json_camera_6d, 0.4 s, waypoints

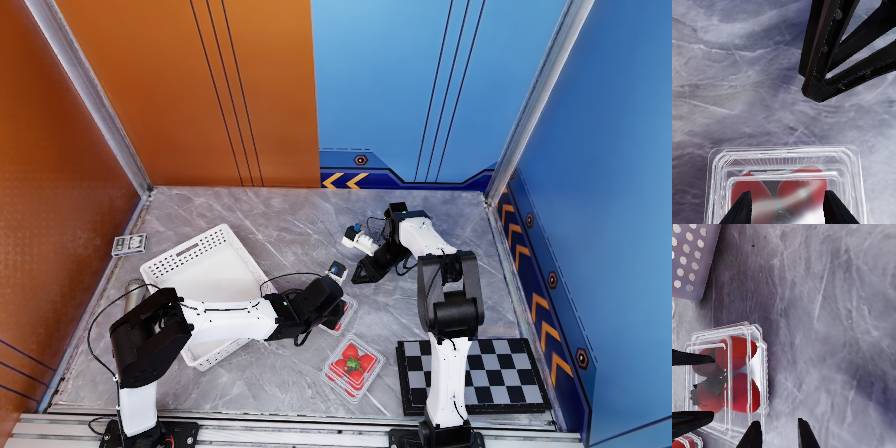R 58 141 978, -61 56 55, 48 -29 83, 22. L -5 194 948, 37 -2 93, 85 40 -34, 43. Camera 920, -1 -64 -77
{"right": {"position": [0.058, 0.141, 0.978], "rotation": [-0.624, -0.775, 0.095, 0.483, -0.288, 0.827], "gripper": 0.022}, "left": {"position": [-0.005, 0.194, 0.948], "rotation": [0.364, -0.917, -0.164, 0.854, 0.399, -0.336], "gripper": 0.043}}

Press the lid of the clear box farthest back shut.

{"right": {"position": [0.062, 0.142, 0.976], "rotation": [-0.621, -0.778, 0.098, 0.480, -0.279, 0.832], "gripper": 0.022}, "left": {"position": [-0.008, 0.202, 0.953], "rotation": [0.385, -0.912, -0.139, 0.848, 0.409, -0.336], "gripper": 0.042}}
